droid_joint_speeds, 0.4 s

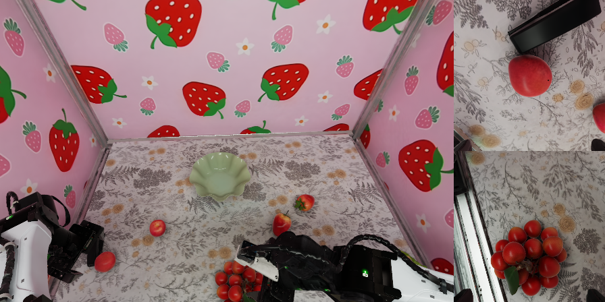R joints 69 62 54 -42 -1 -1, 108 -24 198, 22 59 -77, 93 -36 -1, 88. L joints 33 76 61 -71 6 -35, 194 413 136, 11 -6 -99, 92 -37 12, 91. Camera -48 43 804, 67 -2 -75, -4 -100 -2

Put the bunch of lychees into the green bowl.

[0.01, -0.02, -0.11, 0.21, 0.02, 0.01, 0.17, 0.00, 0.00, 0.00, 0.00, 0.00, 0.00, 0.05]
